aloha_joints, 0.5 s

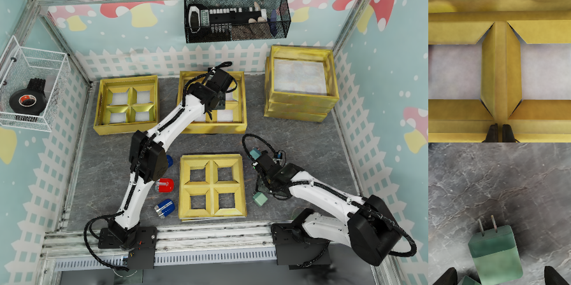R joints 39 66 32 -46 12 50, 169 -216 42, 25 -7 -97, -23 -97 1, 69. L joints -39 134 130 -56 -21 -30, 480 0 158, 58 -1 -82, -3 -100 -2, 2. Camera -121 2 979, 45 -1 -89, -2 -100 0
[-0.679, 2.336, 2.273, -0.984, -0.362, -0.524, 0.02, 0.678, 1.160, 0.550, -0.802, 0.207, 0.877, 0.75]

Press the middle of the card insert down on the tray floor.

[-0.679, 2.360, 2.242, -1.002, -0.342, -0.524, 0.02, 0.654, 1.214, 0.481, -0.652, 0.202, 0.837, 0.75]
